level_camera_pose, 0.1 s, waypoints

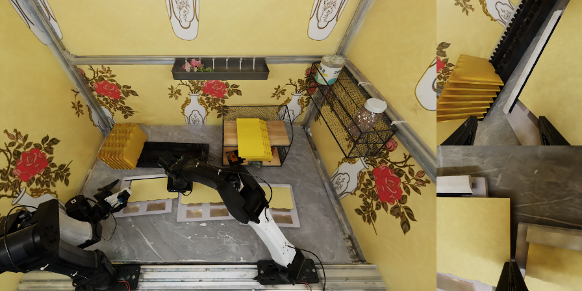R -181 776 390, -25 96 12, 97 24 8, 0. L -412 733 376, 27 31 91, 50 77 -40, 65. Camera 799, 0 77 64, 100 1 0
R455694348475596512597524508000 L397683344527531591550577460065

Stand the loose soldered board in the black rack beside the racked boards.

R454696348474596514597525508000 L396682343533523592527590467059
